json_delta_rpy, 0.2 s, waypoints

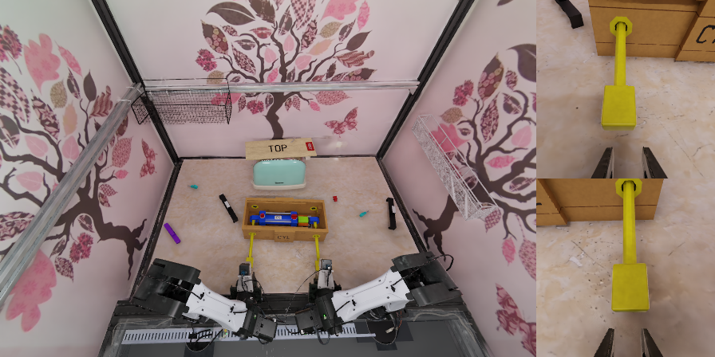R 85 -112 56, 74 -5 -67, -8 -100 -1, 21. L 100 140 54, 85 -8 -52, -6 -100 5, 21. Camera -128 71 888, 64 -1 -77, -2 -100 -1

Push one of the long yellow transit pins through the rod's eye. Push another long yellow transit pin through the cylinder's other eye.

{"right": {"position": {"x": -0.9, "y": -1.6, "z": -0.1}, "rotation": {"roll": -0.7, "pitch": 0.1, "yaw": 0.1}, "grip": 0.22}, "left": {"position": {"x": 3.2, "y": 9.7, "z": -0.5}, "rotation": {"roll": 2.5, "pitch": -1.6, "yaw": -0.5}, "grip": 0.22}}
